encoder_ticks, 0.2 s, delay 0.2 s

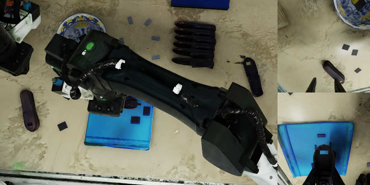R joints 61 137 129 -83 3 -22, 236 90 77, 1 -4 -100, 99 -14 2, 27. L joints 0 97 77 -69 0 25, 307 301 107, 0 0 -100, -43 -90 0, 28. Camera 3 2 860, 31 4 -95, 1 -100 -4
2738,3611,3511,1108,2080,1799,27,2043,3150,2919,1265,2048,2328,28

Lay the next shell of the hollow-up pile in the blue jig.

2737,3613,3466,1133,2077,1782,0,2043,3150,2919,1265,2048,2328,28
